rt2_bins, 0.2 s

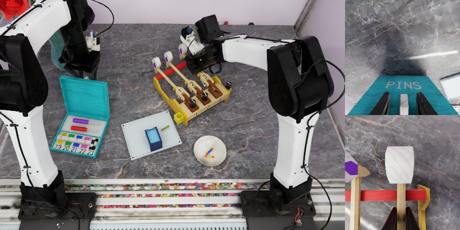R 473 -86 66, 48 30 -83, 54 -84 0, 10. L 371 261 117, -13 2 -99, -20 -98 0, 35. Camera -120 2 709, 51 -2 -86, -1 -100 1

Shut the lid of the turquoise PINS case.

0 128 128 128 128 128 128 255 128 128 128 128 128 128 154
